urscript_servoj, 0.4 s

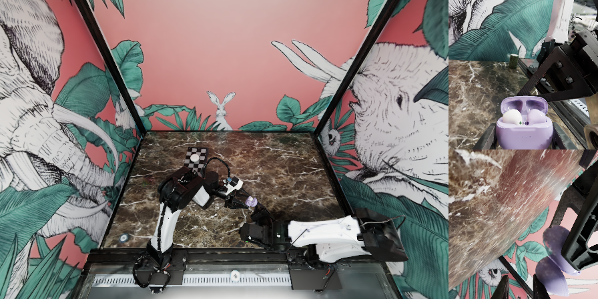R joints 79 76 35 -30 59 -60, 183 -103 115, 87 0 -49, 38 62 68, 21. L joints -35 123 42 78 76 -8, 210 -49 113, -38 -93 -1, -91 37 19, 49. Camera -121 62 880, 63 -1 -77, -1 -100 1
servoj([1.3815, 1.3273, 0.6053, -0.5272, 1.0255, -1.0419]) # right
rq_move(197) # right
servoj([-0.6121, 2.1461, 0.7384, 1.3611, 1.3287, -0.1370]) # left
rq_move(121) # left

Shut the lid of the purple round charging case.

servoj([1.3583, 1.3242, 0.6645, -0.5721, 0.9942, -1.0830]) # right
rq_move(198) # right
servoj([-0.6109, 2.1442, 0.7344, 1.3618, 1.3270, -0.1384]) # left
rq_move(235) # left
